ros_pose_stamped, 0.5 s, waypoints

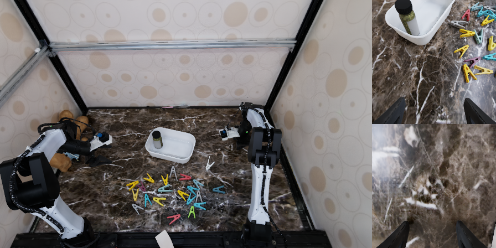R 465 -340 16, -5 14 -99, 100 8 -4, 62. L 329 280 143, 18 -68 -72, -97 -25 -1, 74. Camera -123 -63 883, 64 0 -77, -1 -100 0
right_pose: {position: {x: 0.4653, y: -0.3404, z: 0.0162}, orientation: {x: -0.676, y: -0.733, z: -0.035, w: 0.066}}
right_gripper: {position: 0.0620}
left_pose: {position: {x: 0.3292, y: 0.2796, z: 0.1428}, orientation: {x: 0.730, y: -0.570, z: 0.300, w: 0.228}}
left_gripper: {position: 0.0743}

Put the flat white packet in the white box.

right_pose: {position: {x: 0.4915, y: -0.3264, z: 0.0376}, orientation: {x: -0.782, y: -0.599, z: -0.117, w: 0.125}}
right_gripper: {position: 0.0742}
left_pose: {position: {x: 0.3291, y: 0.2798, z: 0.1426}, orientation: {x: 0.730, y: -0.570, z: 0.300, w: 0.228}}
left_gripper: {position: 0.0751}
